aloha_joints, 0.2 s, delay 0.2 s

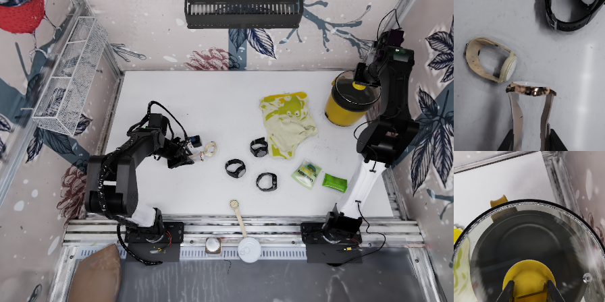R joints -15 126 132 -66 1 0, 514 -446 200, 47 -14 -87, -27 -96 0, 28. L joints -3 87 46 -39 35 72, 261 194 57, 10 -56 -82, -98 -20 2, 28. Camera -154 45 931, 46 1 -89, 1 -100 -1
[-0.054, 1.518, 0.809, -0.687, 0.607, 1.257, 0.30, -0.266, 2.199, 2.298, -1.157, 0.012, -0.004, 0.30]

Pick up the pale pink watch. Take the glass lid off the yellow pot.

[-0.058, 1.562, 0.853, -0.656, 0.710, 1.249, 0.23, -0.281, 2.043, 2.033, -1.064, -0.023, -0.076, 0.23]
